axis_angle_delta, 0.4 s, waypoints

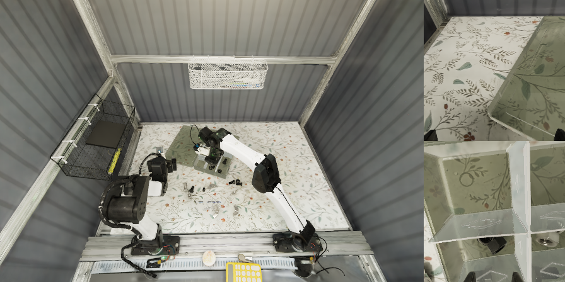R 382 55 74, 11 10 -99, 89 -45 6, 28. L 399 327 81, 89 19 -42, 16 -98 -9, 94. Camera -129 71 877, 63 -1 -77, -2 -100 0

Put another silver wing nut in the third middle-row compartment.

right position: -1.5 -6.4 5.4; rotation: 0.07 0.04 -1.00 20.7; gripper: 3.5
left position: 0.0 0.0 0.0; rotation: -0.01 -0.88 0.48 0.1
